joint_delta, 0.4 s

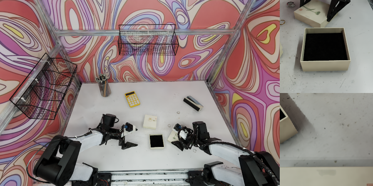R joints 12 68 13 1 -29 -34, 222 -179 21, 42 58 -70, 81 -58 1, 86. L joints -21 80 26 2 59 48, 201 77 88, 0 -91 -41, -100 0 0, 90. Camera -116 48 845, 66 0 -75, -2 -100 -1

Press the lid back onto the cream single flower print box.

R499482496501499500497 L500500500500500500501
